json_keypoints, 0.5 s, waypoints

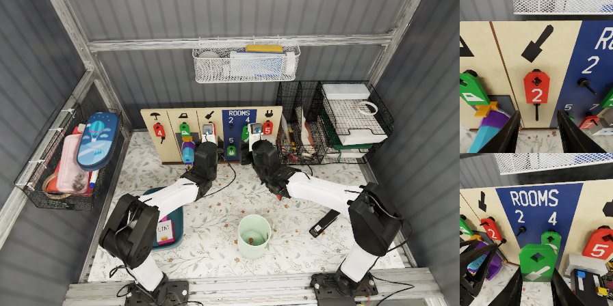R 441 -14 248, 93 25 -26, 23 -97 -11, 35. L 473 116 235, 98 -3 -20, -3 -100 -1, 50. Camera -112 57 900, 61 -1 -79, -4 -100 -2
{"right": {"points": [329.5, -44.8, 279.6, 434.8, 12.2, 250.9, 447.6, -41.1, 245.1]}, "left": {"points": [355.1, 119.8, 259.9, 471.5, 81.6, 234.9, 473.7, 151.2, 235.8]}}

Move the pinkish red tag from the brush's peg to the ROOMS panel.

{"right": {"points": [324.4, -46.8, 280.9, 433.5, -6.2, 250.2, 438.3, -25.5, 247.9]}, "left": {"points": [359.6, 120.0, 261.7, 476.3, 81.6, 237.8, 478.3, 152.0, 238.6]}}
